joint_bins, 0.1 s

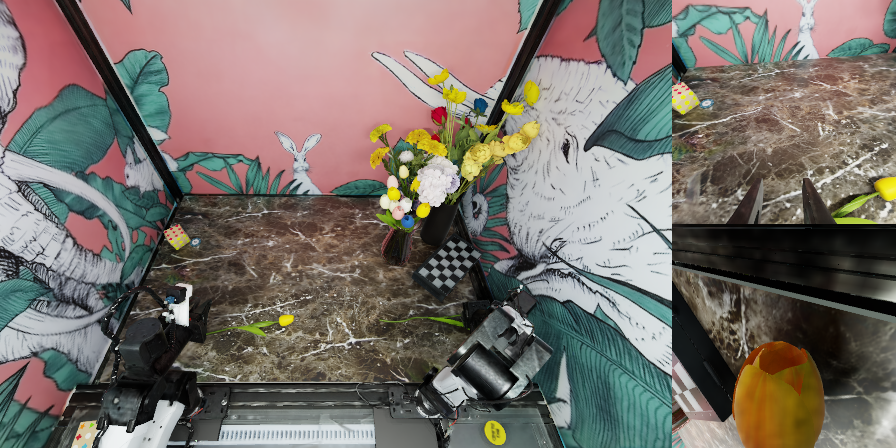R joints -50 83 35 -26 -26 38, 223 -458 32, 50 8 -87, -86 -5 -50, 3. L joints -4 2 19 -38 5 2, 195 273 180, 92 -17 -35, -18 -98 0, 28. Camera -118 -53 882, 63 -2 -77, 0 -100 2

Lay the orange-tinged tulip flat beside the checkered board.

128 128 128 128 128 128 77 128 128 128 128 128 128 76
